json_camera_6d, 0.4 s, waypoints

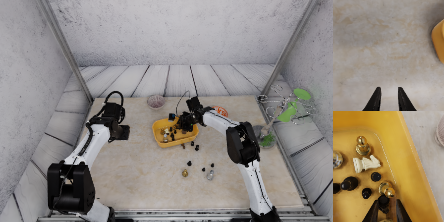R 70 83 1046, -53 32 79, 9 -90 42, 28. L -214 118 885, 4 28 96, 100 5 -5, 23. Camera 887, -1 -66 -76
{"right": {"position": [0.070, 0.083, 1.046], "rotation": [-0.844, -0.292, -0.449, 0.087, -0.902, 0.424], "gripper": 0.028}, "left": {"position": [-0.214, 0.118, 0.885], "rotation": [0.061, -0.959, 0.277, 0.997, 0.048, -0.052], "gripper": 0.023}}

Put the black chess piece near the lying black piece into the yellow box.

{"right": {"position": [0.071, 0.046, 0.992], "rotation": [-0.850, -0.311, -0.426, 0.111, -0.895, 0.433], "gripper": 0.026}, "left": {"position": [-0.214, 0.118, 0.885], "rotation": [0.061, -0.959, 0.275, 0.997, 0.048, -0.052], "gripper": 0.024}}
